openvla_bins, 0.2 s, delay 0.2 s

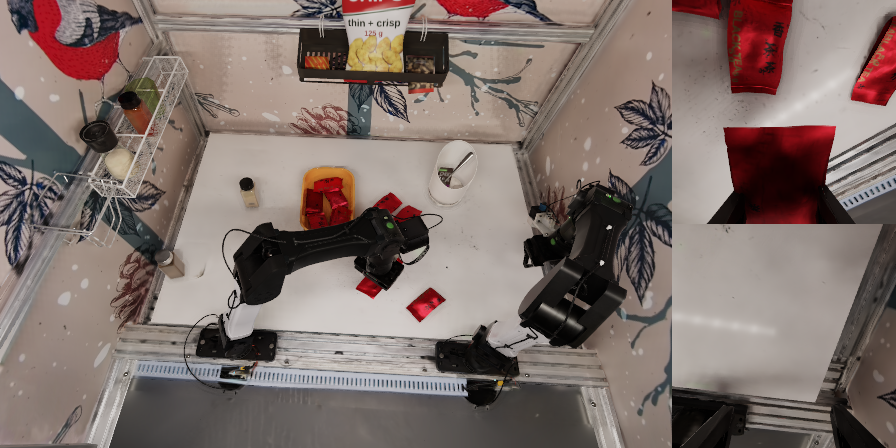R 505 95 891, 0 52 86, 99 -10 6, 61. L 103 137 905, 5 51 86, 78 52 -35, 41. Camera 974, 0 -51 -86

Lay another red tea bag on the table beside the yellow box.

128 128 128 128 128 128 180 131 144 141 127 132 137 117
